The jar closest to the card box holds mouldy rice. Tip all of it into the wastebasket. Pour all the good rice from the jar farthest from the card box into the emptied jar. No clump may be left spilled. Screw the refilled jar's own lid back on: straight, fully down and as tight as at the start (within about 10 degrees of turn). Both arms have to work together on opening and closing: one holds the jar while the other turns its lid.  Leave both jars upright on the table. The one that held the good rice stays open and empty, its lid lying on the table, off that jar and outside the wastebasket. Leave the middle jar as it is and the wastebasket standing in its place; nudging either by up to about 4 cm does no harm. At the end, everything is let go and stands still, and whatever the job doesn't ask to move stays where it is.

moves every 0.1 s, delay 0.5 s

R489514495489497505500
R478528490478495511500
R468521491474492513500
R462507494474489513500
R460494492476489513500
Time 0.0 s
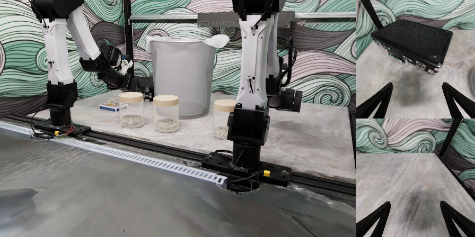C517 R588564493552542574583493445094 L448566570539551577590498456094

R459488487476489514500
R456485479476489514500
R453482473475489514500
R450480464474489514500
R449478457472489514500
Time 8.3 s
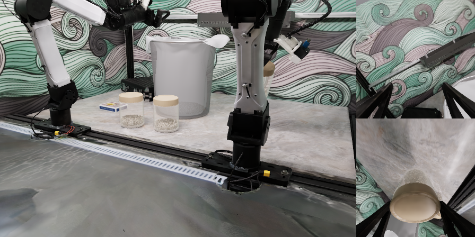C517 R560531471492593537449528418088 L484483560570477568569547445094

R503482509510500496490 L537500425506522505500
R503483508509499496490 L535506427505521506500
R503488507506499497490 L536513428504521506500
R502494505503500499490 L537522432502520507500
R501500503 L537527434501519507500
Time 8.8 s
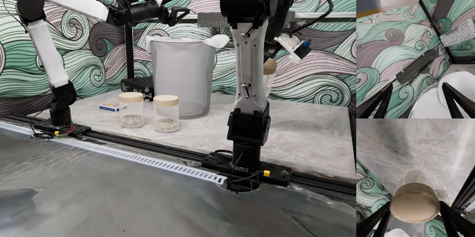C517 R561529472493592539441527424088 L503482534588480543546557432094

L536531439499516507500
L535532442498514505500
R500502500 L536536452495510504500
R500502500 L537540461493506503500
L538546477491500502500
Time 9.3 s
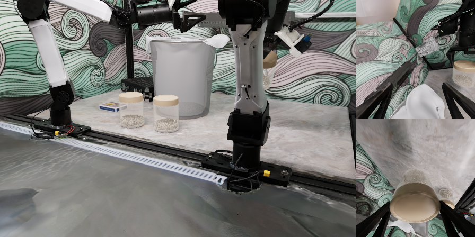C517 R562525474496588547442536427088 L519488501599487511517562423094

L538549488489496501500
L534547503489493500500
L530544512489491500500
L522531514491492499500
L517521512494494499500
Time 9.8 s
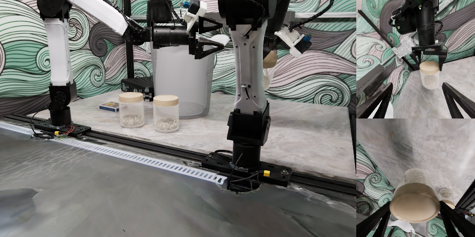C517 R562524474496588547442536427088 L532508480600501493494560420094

L511504507496496497500
L508493504497497495500
L506489504498498495500
L506489503498498495500
L506491502499499497500
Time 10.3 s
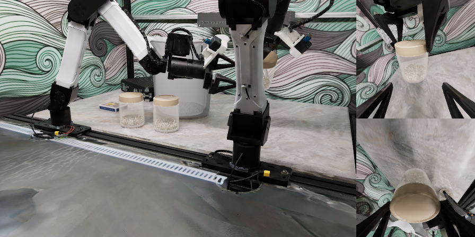C517 R562525474496588547442536427088 L544536478599513498492550414094

L505492502499499497500
L504495502
L502499502
L501501501
hold
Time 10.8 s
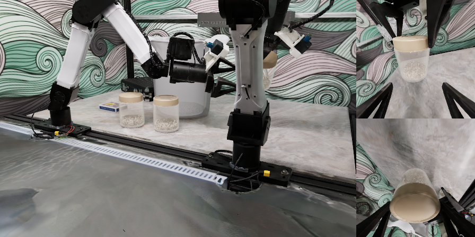C517 R562525474496588546442536427088 L545539479599512501495548412094

hold
hold
hold
hold
R500500499499507503490 L509496501500500497500
